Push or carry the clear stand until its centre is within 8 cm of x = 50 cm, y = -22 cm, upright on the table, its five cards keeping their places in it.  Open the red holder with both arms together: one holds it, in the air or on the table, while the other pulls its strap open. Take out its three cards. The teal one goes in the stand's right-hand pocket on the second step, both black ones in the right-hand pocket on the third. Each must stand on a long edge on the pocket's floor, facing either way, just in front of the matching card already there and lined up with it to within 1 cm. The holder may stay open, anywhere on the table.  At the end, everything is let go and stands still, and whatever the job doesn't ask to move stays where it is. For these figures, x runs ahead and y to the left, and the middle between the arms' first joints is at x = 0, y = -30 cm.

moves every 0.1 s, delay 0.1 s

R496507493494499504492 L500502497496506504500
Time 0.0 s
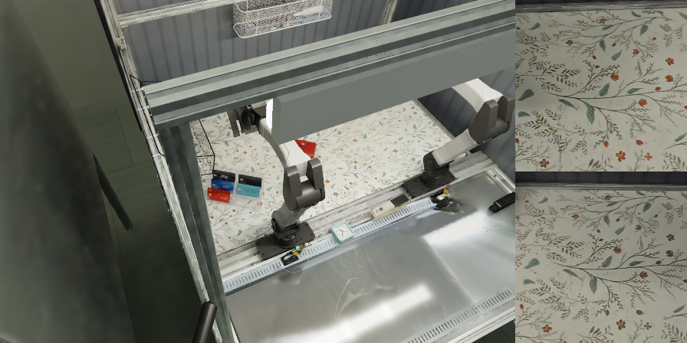C553 R629733537471566569592499540075 L490735477470569566592502540073

R493514487487498508492 L499504493493513508500
R490521481481497512490 L499506490489519511494
R488528476477496513494 L500509487487522512494
R486531473474495514488 L501511485485523512493
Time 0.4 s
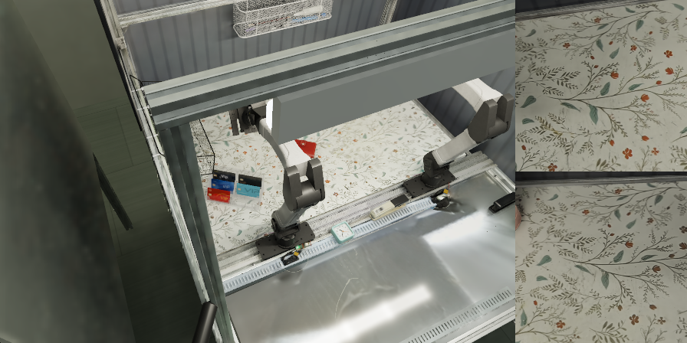C553 R628734535465569564591508540058 L489735476472570566595511530066

R485533470473494514500 L501512484484524512500
R485536467471494514487 L501512483483524513493
R485537465470494514500 L501512483483524513500
R485538464470494514487 L501512483483524513495
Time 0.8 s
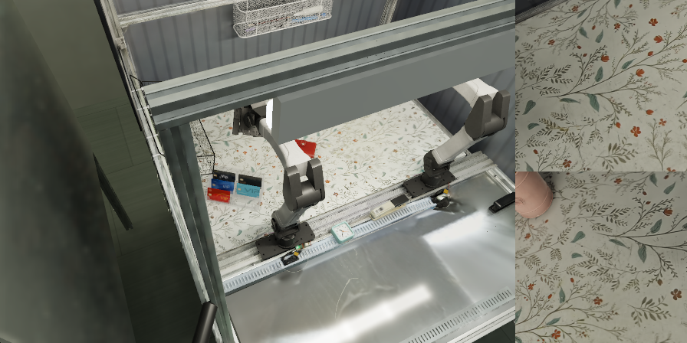C553 R624740530453574549587529541041 L489737473476574563597525507059

R486536465470495515500 L501513483483524513500
R486533465471495515487 L501513483483525513494
R486531466471495515500 L502514483482525513500
R486529466471495515487 L502515482482525512494
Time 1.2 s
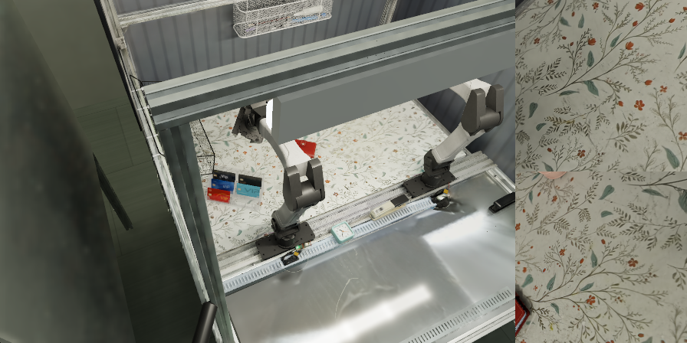C553 R620749522439575526579551535020 L488738469479579558590539480050

R486528466471495516500 L503516481482525512500
R487527466472495516488 L502517480481525513493
R487526466472495516500 L503518479481525513500
R486524469473496516487 L502519478480524513494
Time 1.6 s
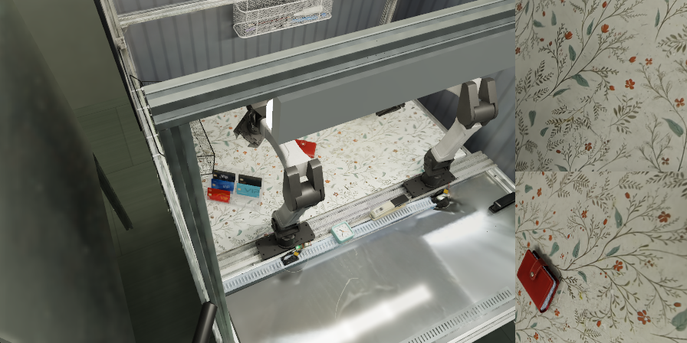C553 R616757514429570505569569523004 L488740467482583552577545455040

R486522471474496516500 L501519478480524513500
R490514479481497513500 L500518478481524514495
R494507486488499509500 L500518478481524514500
R497501492494500506500 L500517478481524514494
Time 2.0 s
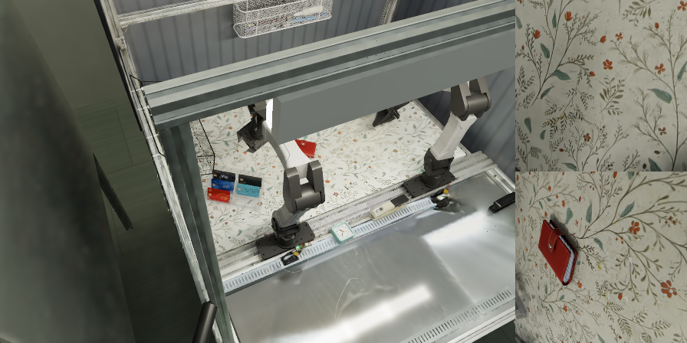C553 R613763508422561490560579511000 L488743463481587545558547434033

R499501493496500504500 L499516479481523514500
R500503493496500502500 L499516479481523514494
R501504493496500502500 L499516479480523514500
R501504494496500501500 L499516479480524514494
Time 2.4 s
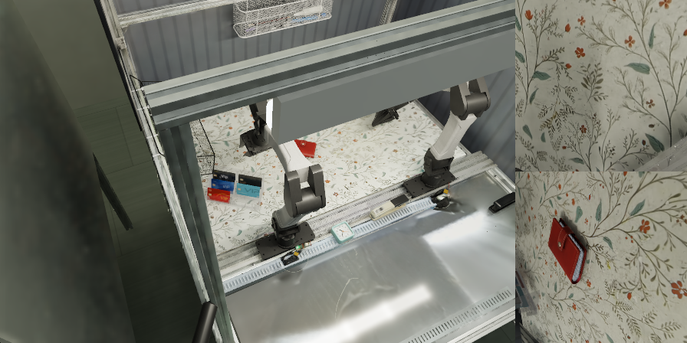C553 R612762508420559489558581511000 L487744460479589540539545419028

R501502496 L498516479480524514500
R500501498 L499514482484518511500
R500502498 L499513483485516510500
R501502498 L499512485486516510500
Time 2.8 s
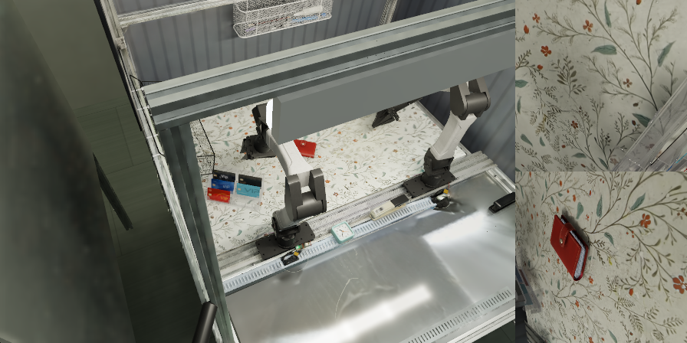C553 R612762507419558488557582509000 L487746456475591533516538409021

R501502499 L499513485486515509500
R500501499 L499514484485516509494
L499514484485517510494
L500514484485516509495
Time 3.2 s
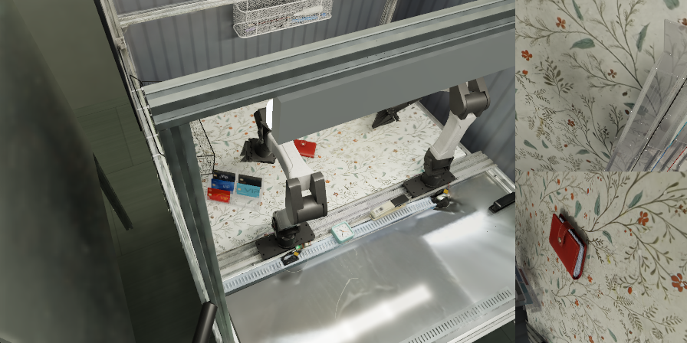C553 R612763507419558488557582508000 L486748454471591529498530405010

L501512487488512507505
L500509490491507504500
L500509491492504502500
L501510491493502501500
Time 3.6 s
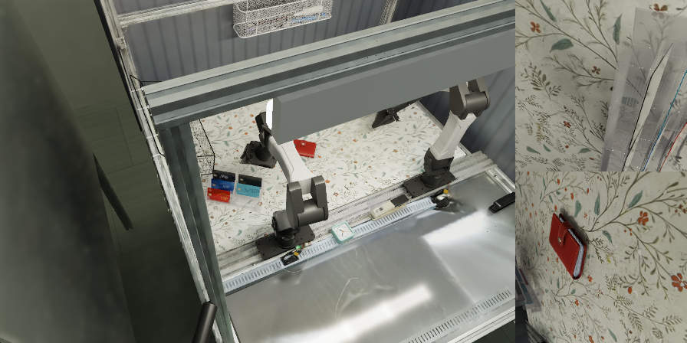C553 R612763507419558488557582508000 L486748453469591528489526404015

L501510491493501501500
L501510491494501501500
L501509492494501500500
L501507494496501500500
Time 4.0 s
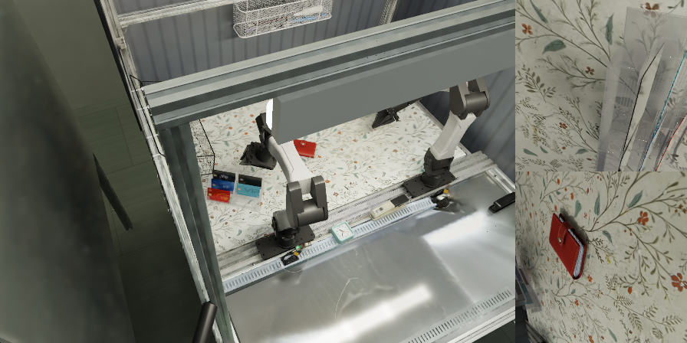C553 R612763507419558488557582508000 L486750451468592525487522403015

L500503497
L500502499
hold
hold
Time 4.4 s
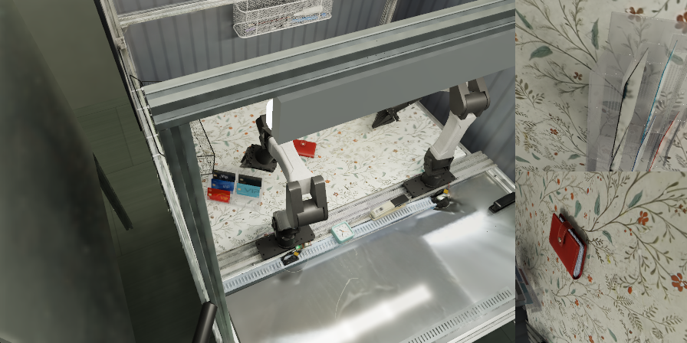C553 R612763507419558488557582508000 L486750450468592523487520403015

hold
L500508505494501500500
L501516509488503501500
L501515508488503501500
L500513510489503501500
L498507510491502502500
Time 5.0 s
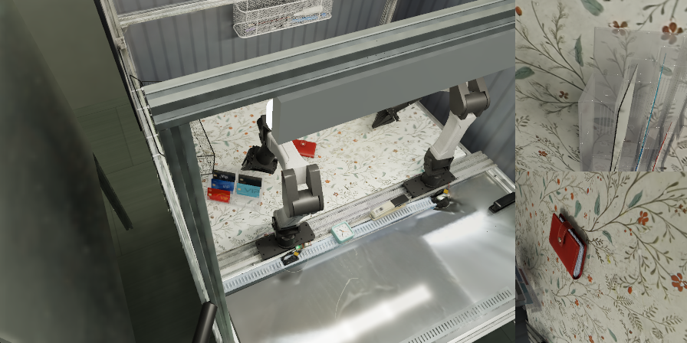C553 R612763507419558488557582508000 L487756452469594512484508402015

L498507512490502502500
L499503510494502502500
L498501509496502502500
L498500508497501501500
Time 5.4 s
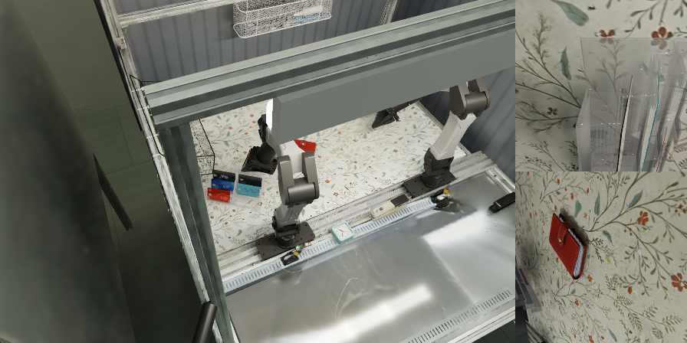C553 R612763507419558488557582508000 L487760453468595503481496402015

L499502510495502501500
L499503511495502501500
L499502511495502501500
L499502510496502501500
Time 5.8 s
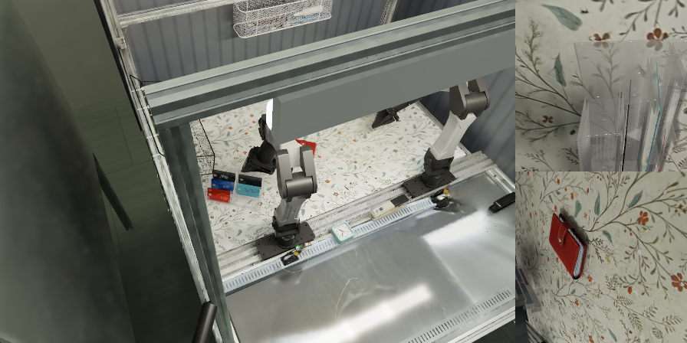C553 R612763507419558488557582508000 L487762454468595497480490403015

L499500509
L499498508
L499496507
L499496507
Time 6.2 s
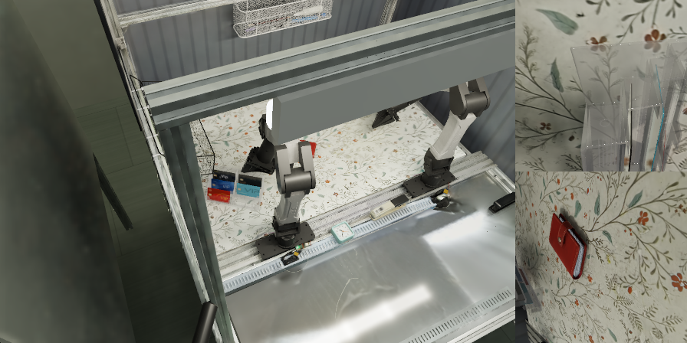C553 R613763507419558488557582508000 L487764455467594494478486403015

L499496507
L499496507
L499496506
L499498504
L500499502
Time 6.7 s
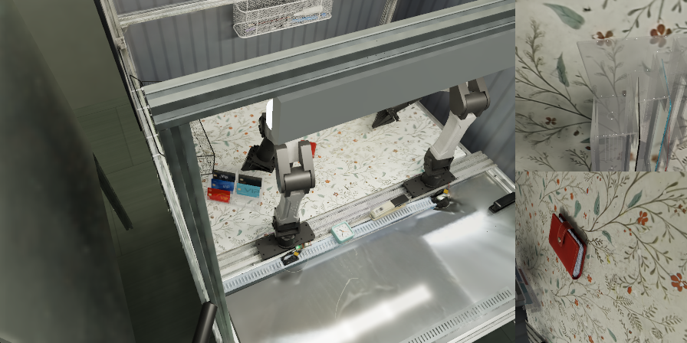C553 R613763507419558488557581508000 L487763456467594495478487403015

hold
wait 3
L500505500
L500510499
L499513499
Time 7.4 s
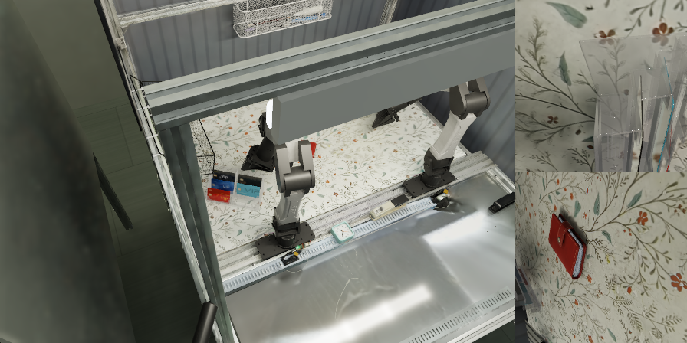C553 R613763507419558488557581508000 L487763457467594495478487403015

L500516498
L500516497
L500515497
L499515497
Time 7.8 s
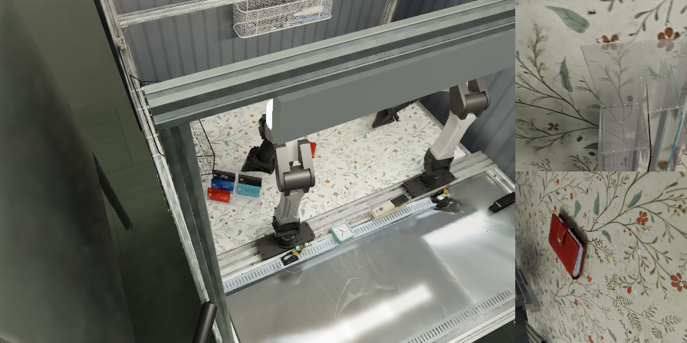C553 R613763507419558488557581508000 L487766457467594495478487403015

L499515497
L500513497
L500510497499499500485
L499507498499499500485
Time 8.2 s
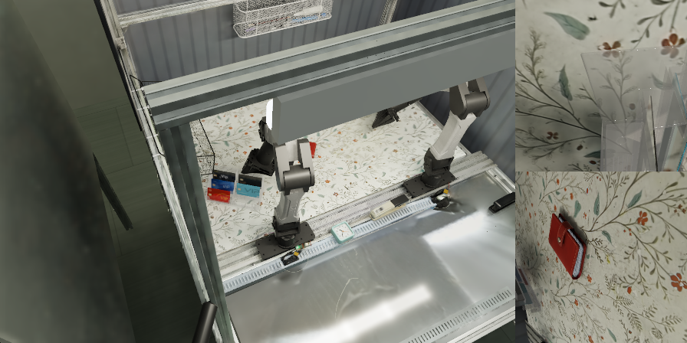C553 R613763507419558488557581508000 L487768457467594495478488403004

L500506497
L500506497
L500506497
L501506497
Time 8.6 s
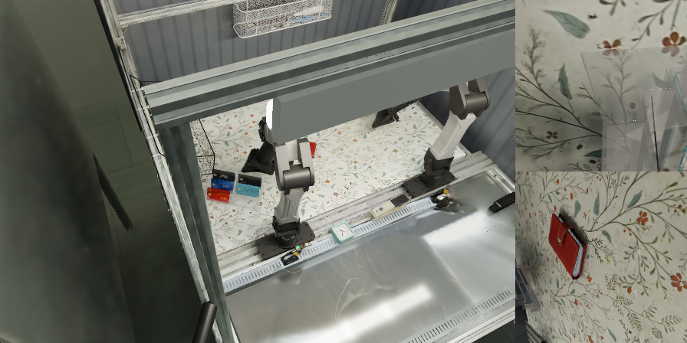C553 R613763507419558488557581508000 L486768457466594495478487403001

L501506497
L501506497
L502506497
L503506497
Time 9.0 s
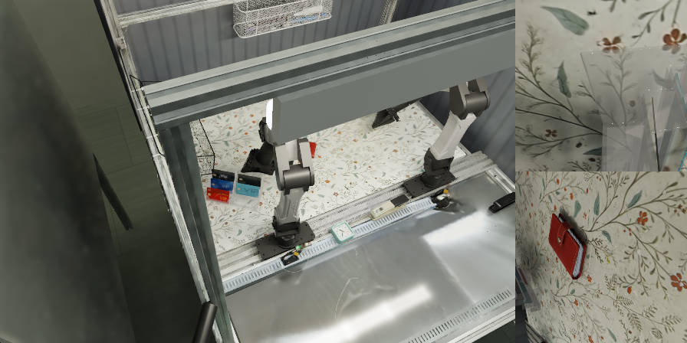C553 R613763507419558488557581508000 L486768457465593495478487403001

L503505498
L503504498
L503504498
L503504498
L503504498
L503504498
L503504498
L503504498
L503504498
L503504498
L503504498
L503500498
L502496499
L502492499
L502488500
L502488500
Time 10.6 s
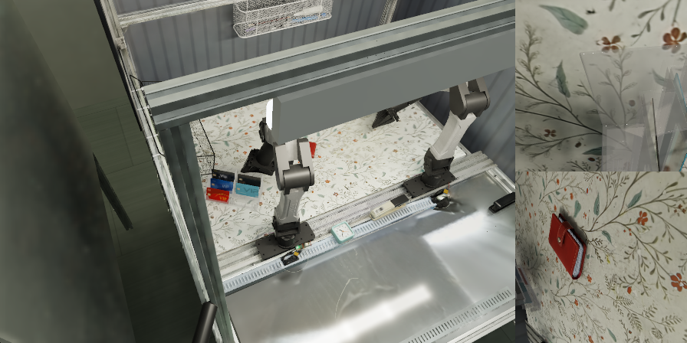C553 R613763507419558488557581508000 L486768456465593494478486403001

L501488500
L500488501
L499488502
L499488502
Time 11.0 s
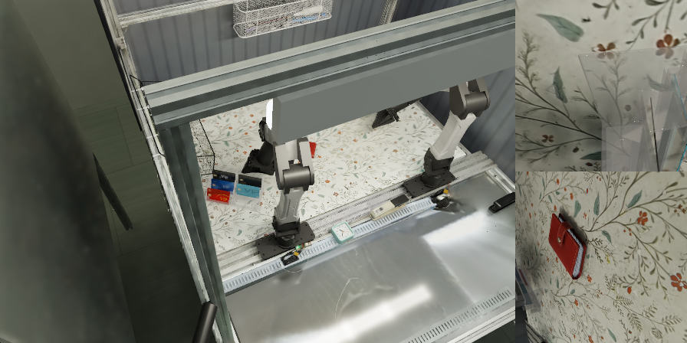C553 R613763507419558488557581508000 L487768456466594493478485404001

L498488502
L498489503
L497490504503500502500
L496492503503500503500
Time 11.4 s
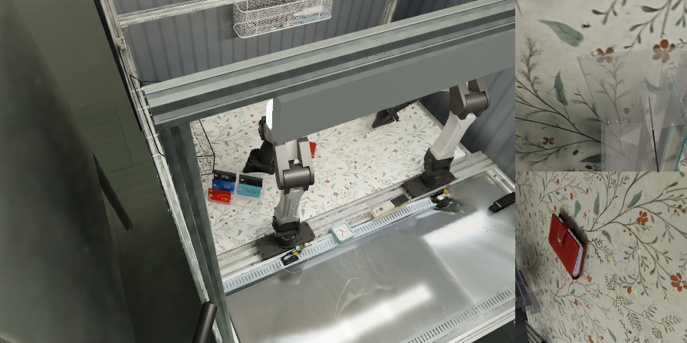C553 R613763507419558488557581508000 L488768456469595493478485404000

L496493503502500503500
L496493502502500503500
L496493502502500503500
L496495501502500503500
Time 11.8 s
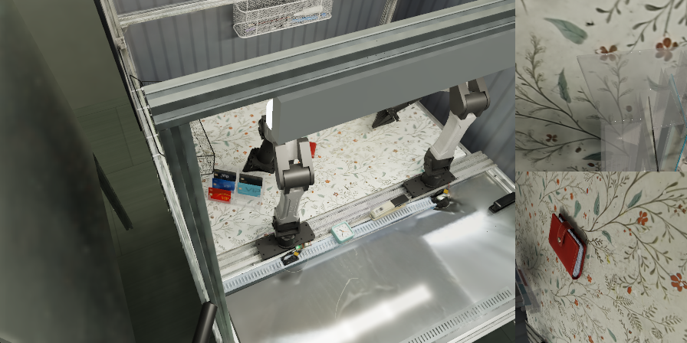C553 R613763507419558488557581508000 L487767456469595494478486403000

L497496501501500503500
L497498500
L498500501
hold
